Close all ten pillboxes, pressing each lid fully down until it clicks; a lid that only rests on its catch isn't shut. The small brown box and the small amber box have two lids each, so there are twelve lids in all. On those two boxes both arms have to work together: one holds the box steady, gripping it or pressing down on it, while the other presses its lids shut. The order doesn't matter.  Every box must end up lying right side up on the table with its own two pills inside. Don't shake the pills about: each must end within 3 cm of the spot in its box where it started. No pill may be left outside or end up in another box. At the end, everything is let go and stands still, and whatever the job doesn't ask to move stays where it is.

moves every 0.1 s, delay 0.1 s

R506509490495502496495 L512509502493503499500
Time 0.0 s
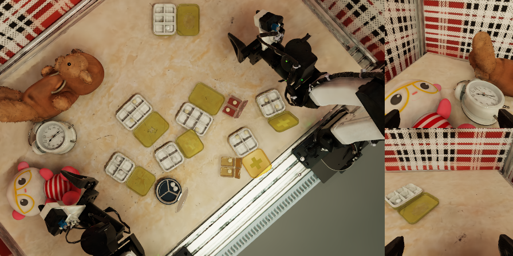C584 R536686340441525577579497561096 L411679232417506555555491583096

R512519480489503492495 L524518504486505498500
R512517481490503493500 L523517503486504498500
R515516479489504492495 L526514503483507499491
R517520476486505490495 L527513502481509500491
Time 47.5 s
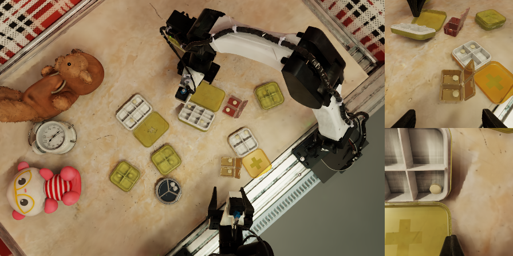C584 R498706303483592466409499542002 L522693233503549587600500497064

R508480510529492486500
R506479510529492488500
R506478511530492489500
R505477511530492491500
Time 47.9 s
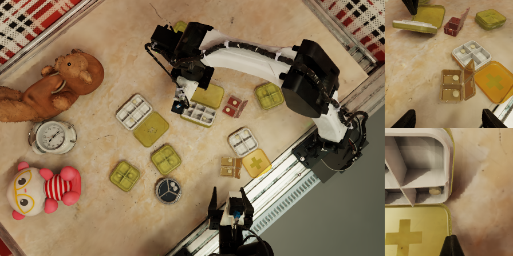C584 R497704302495599487405500532002 L522693233503549587600500497064

R504476511530492492500
R503475510531492493500
R502474510531493494500
R502473510532493496500
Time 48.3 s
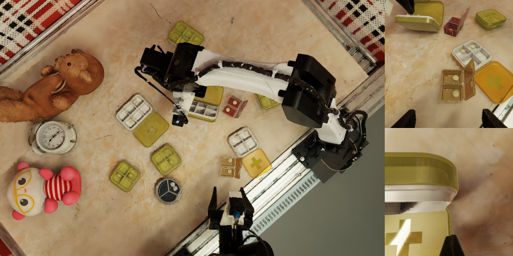C584 R496703300503599511402501520002 L522693233503549587600500497064

R502472509532494497500
R502472508532496499500
R501471507533497500500
R501471506533498501500
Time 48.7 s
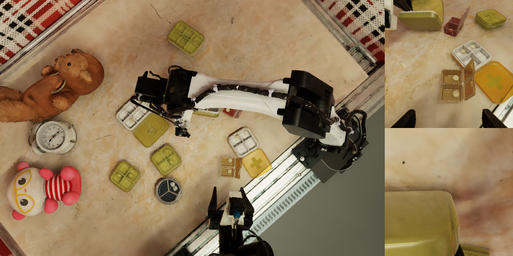C584 R495702297507593536401503511002 L522693233503549587600500497064

R501470504533499502500
R501472503531500503500
R501476501530501503500
R500481501525501503500
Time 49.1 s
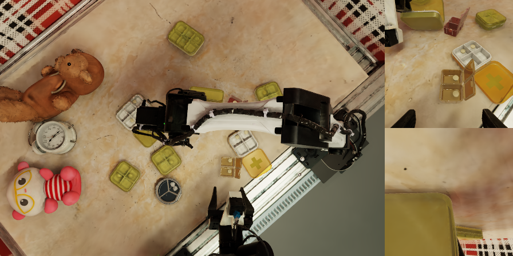C584 R496701294507581559400503507002 L522693233503549587600500497064

R499486501520501502500
R501492503514500500500
R503497504509500499500
R503497505506501499517
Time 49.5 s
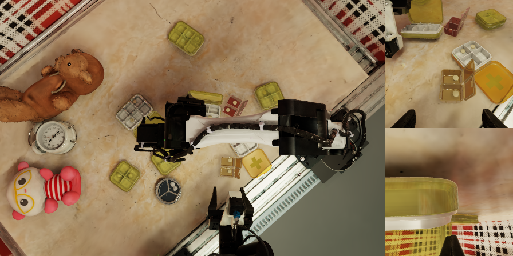C584 R495700292505571570400501506002 L522693233503549587600500497064

R502496504505501499517
R502495503505501499511
R502492503505500500500
R501490504505500501500
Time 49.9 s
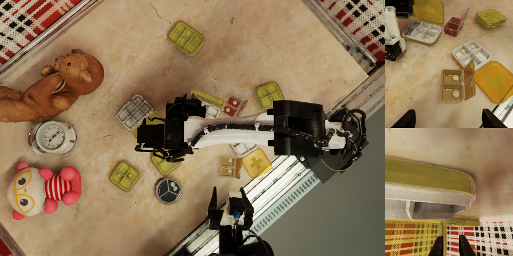C584 R495702292506571570400502506018 L522693233503549587600500497064

R501489504505500501500
R505487490498500498500
R510485475492501495500
R507471472484499497495
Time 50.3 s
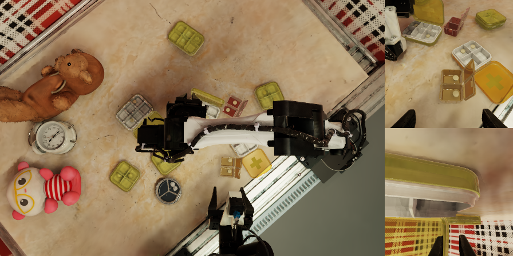C584 R496701291508570571400504507018 L522693233503549587600500497064

R502458474478498501495
R504461494477499504493
R506464509478499506494
R507474517481499505500
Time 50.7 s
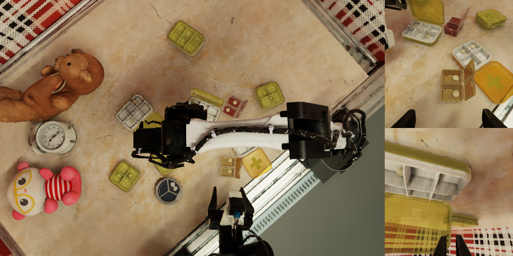C584 R496693286507580559400504506010 L522693233503549587600500497064

R506484515484498503495
R504490508486497503495
R502491504488496503500
R502488503490497504500
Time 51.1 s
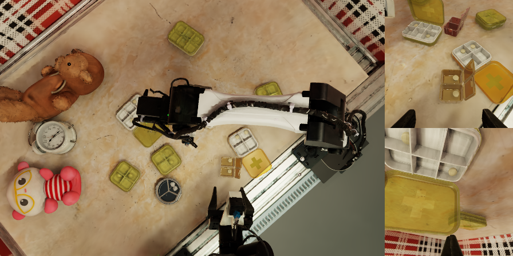C584 R499689294507587548400504508000 L522693233503549587600500497064

R501487503491498505500
R501487504492498505500
R501487504493498505500
R501487504493498505500
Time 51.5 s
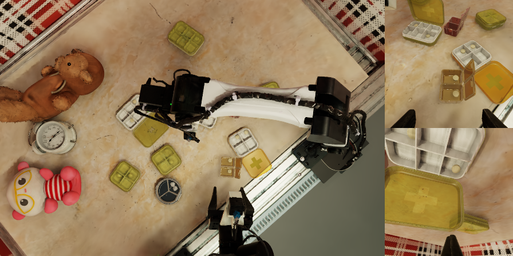C584 R500688296507590542400504508000 L522693233503549587600500497064

R500487502494498505500
R499488500495498504500
R498488498496498504500
R497488497497498504500
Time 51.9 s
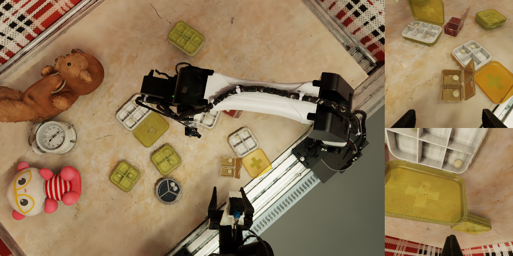C584 R501688298507591540400504508000 L522693233503549587600500497064

R498488497497498504500
R498488498497498504500
R498489498498499504500
R498491499499499503500
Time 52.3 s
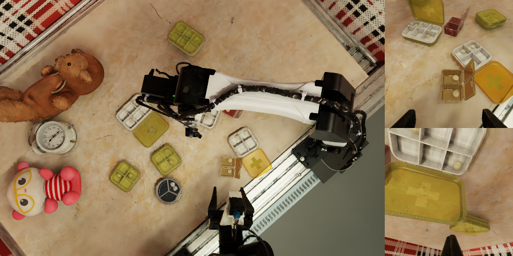C584 R501686297505592538400502507000 L522693233503549587600500497064

R498495500
R498499500
hold
hold
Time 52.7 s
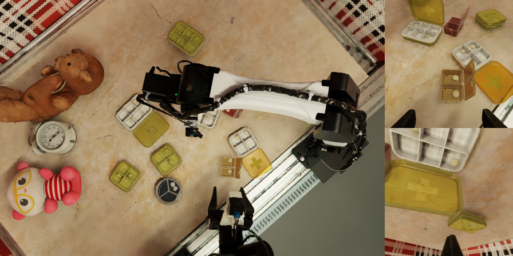C584 R501684297503593538400500506000 L522693233503549587600500497064

hold
R510510507497504502500
R520519514493508504500
R528527519490512505500
R518520514493509505500
R507521502491511506500
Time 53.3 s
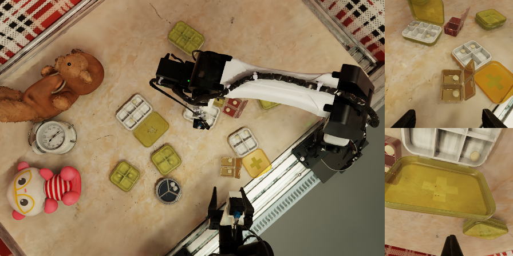C584 R509689303506595531401501516000 L522693233503549587600500497064

R503524491488513507500
R501516475486517506500
R499504464485520506500
R495496465488518505500
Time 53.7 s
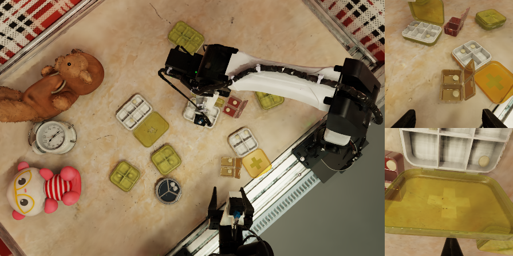C584 R511694301505598521404499527000 L522693233503549587600500497064

R489498459487518505500
R483502457487519506500
R484505463488517505500
R485511466491513504500
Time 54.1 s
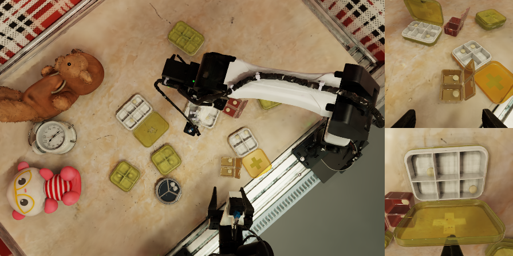C584 R508692291501600510409497541000 L522693233503549587600500497064

R484514471494510503500
R483521473496506502500
R484528475498504501500
R488536479498503500500
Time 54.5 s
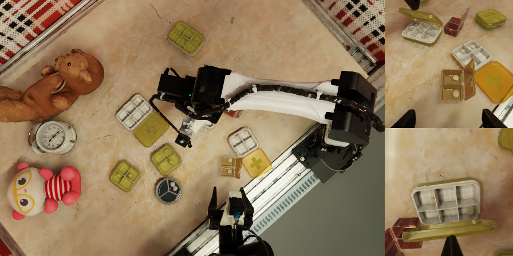C584 R503693284497600505412495547000 L522693233503549587600500497064

R493541481498502498500
R497538486498502497500
R499533491498502497500
R505528493498502495500
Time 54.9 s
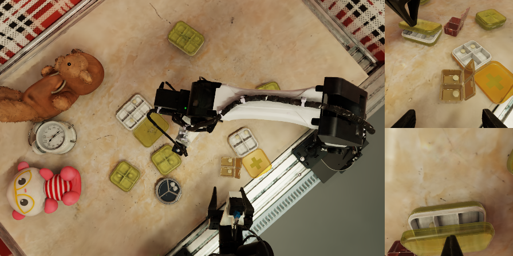C584 R501699279497600505412495547000 L522693233503549587600500497064

R512528493498502493500
R514512493497503492500
R515495494497503491500
R514480494497504492500
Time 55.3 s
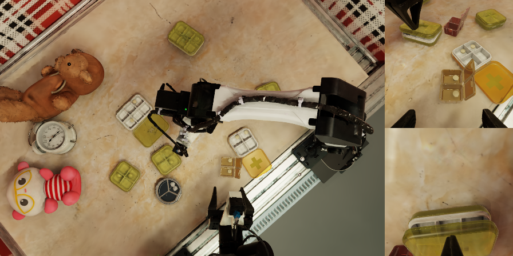C584 R502701279499600504412497547000 L522693233503549587600500497064

R517477486494509494500
R523481478492513495500
R531484471488519493500
R535485467486522492500
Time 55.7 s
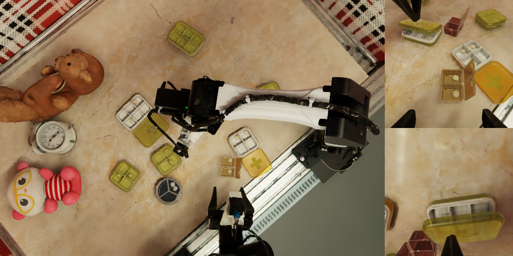C584 R506693277503600501415502553000 L522693233503549587600500497064

R537490465484524490500
R538493465484524489500
R537496464484524489500
R535497464484524490500
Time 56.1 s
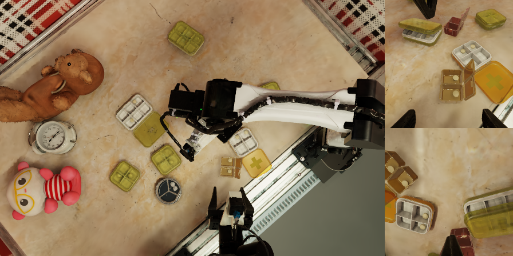C584 R515689270507599487428514568000 L522693233503549587600500497065

R535500464483524490500
R534501465483524490500
R531504467483523490500
R526504471484522491500
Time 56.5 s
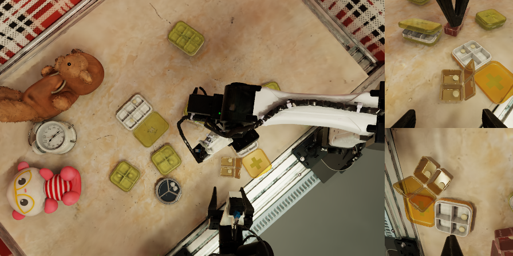C584 R525688263511595472446529579000 L522693233503549587600500497065

R515504478488517493500
R509504483488518494500
R507504485487519493500
R508505487485522492500
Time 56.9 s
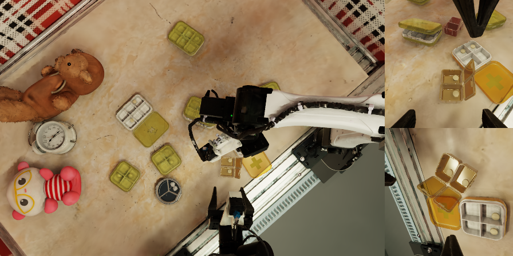C584 R531689258512591460461542582000 L522693233503549587600500497065

R506504487484523491500
R504503488484523492500
R503502488484523492500
R504503489484522492500
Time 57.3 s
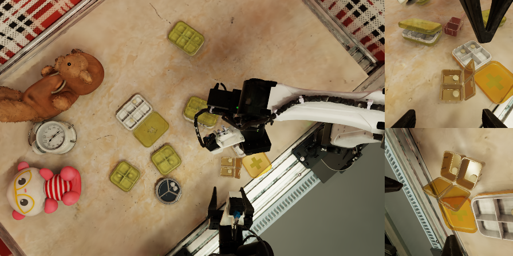C584 R534690257509584447483554582000 L522693233503549587600500497065

R504503489484522492500
R504504490487517493500
R505504491490513495500
R504503493493509497500
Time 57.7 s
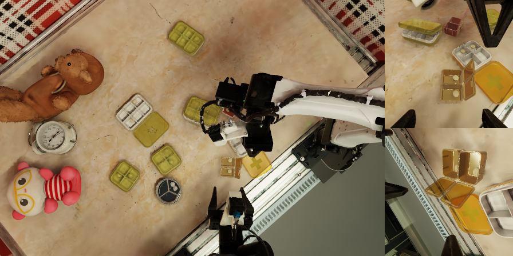C584 R537692256504577436502564577000 L522693233503549587600500497065

R503502494495507498500
R500502495496505498500
R500502495496504499500
R500503496496503499500
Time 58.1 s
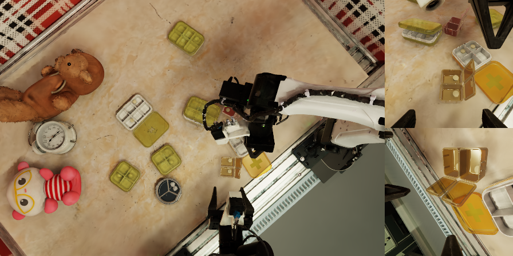C584 R538692256502575434507566575000 L522693233503549587600500497065

R501503496496502498500
R500502497497502499500
R500502498
R500502498
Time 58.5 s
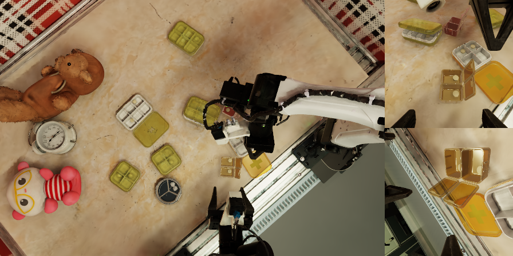C584 R538692255501573432508568573000 L522693233503549587600500497065

hold
hold
hold
hold
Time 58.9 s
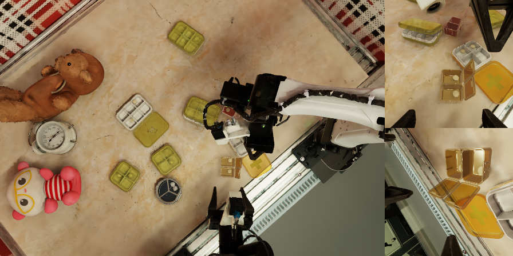C584 R538692255500573432509568573000 L522693233503549587600500497065

R501500498500501499500 L509506508503506496500
R500499495500503499500 L518512516506512492500
R501499496500503499500 L516524519504511494500
R500498497 L513525522503507495500
R499497498 L514509518504505494500
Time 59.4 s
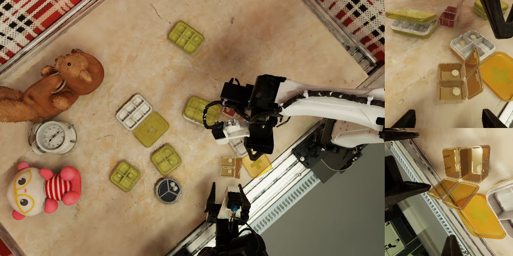C584 R538693254500572431513568572000 L522702235507550586600501492065

R496500498501501503500 L512504518504504494500
R493504497502500504500 L509504519503503495500
R492506496502500504500 L503509516501501498500
R492507495501500504500 L501508511500500500500
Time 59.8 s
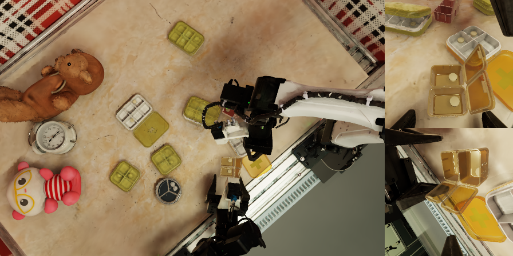C584 R537694254499573431513568572000 L523708239508550586600500491065

R493509496 L505499508501501498495
R494510495 L506496507501501498495
R494510496 L505497506501501498490
R495509497500499500500 L505497505501501498490
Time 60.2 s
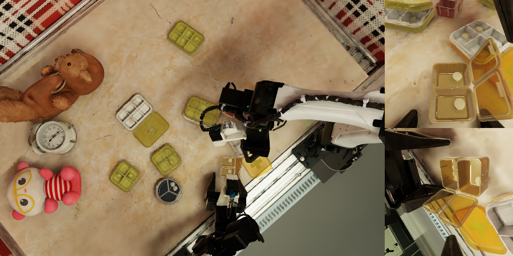C584 R536697253497573432512568572000 L523710241507551586600501491059

R495509499 L505497505501501498490
R496509499 L505496505501501498490
R497508499 L504496505501501498490
R498507498500499499500 L503497503501501498490
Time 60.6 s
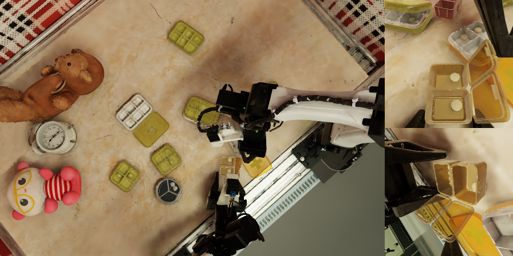C584 R535699253498573432513568572000 L523710241508551586600500491044

R488501499 L502498502501501499490
R477495500 L502499501501501500490
R467493501501500501500 L501499500500500500495
R465495500501500503500 L500499500500500500495
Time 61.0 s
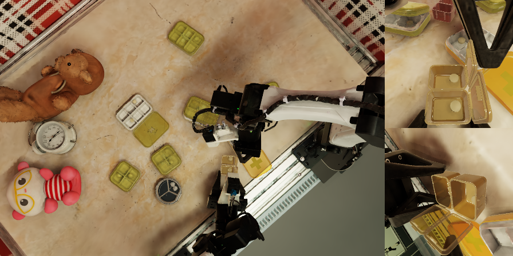C584 R531701253499573432513568572000 L524709242509550586599499490041

R473503498 L500499500500500500495
R477509498501499503500 L500500500500500500505
R483514499501499503500
R487518500501499504500
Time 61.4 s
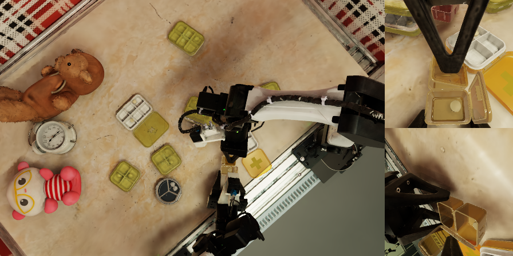C584 R524702252499573431513568572000 L524710242509550586599499490041

R490518501501499504500
R495517500501499502500
R503513498500499499500
R509515499501498496500
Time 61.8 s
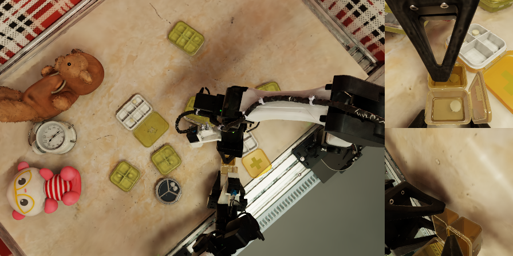C584 R522705252497571430512570571000 L524710242509550586599500490041

R518502501503498496500
R526490504504498496500
R534478505505498496500
R533482503505499499500
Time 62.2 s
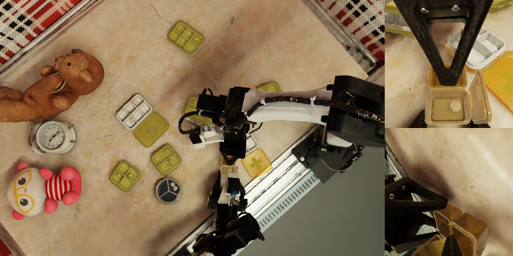C584 R525704251499570429514571569000 L524710242509550586599499490041

R528490500505500503500
R521501489504500501500
R510505481504500499500
R489499486504499501500
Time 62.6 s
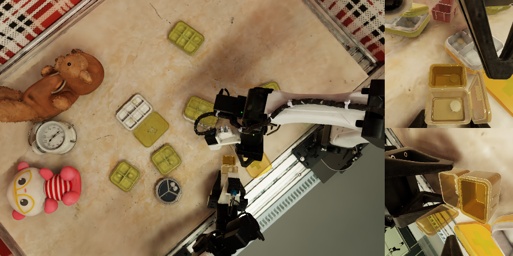C584 R534701249499571429515570570000 L524709242509550586599499490041

R475492495504499502500
R465493502504500504500
R462498502503500504500
R468506500503500504500
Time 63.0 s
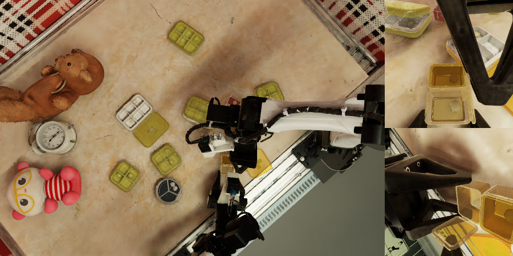C584 R529699246500571430515569570000 L524709242509550586600499490041

R471509499503499506500
R477514499504499507500
R481519501504499507500
R487519502503499505500
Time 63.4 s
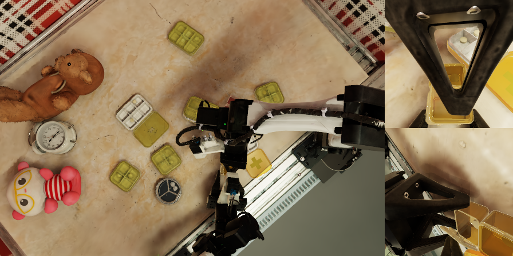C584 R524703245500571430515569571000 L523710242508550586600500491039

R492520502503499504500
R498517502503499501500
R501517502503499500500
R502516503504499499500
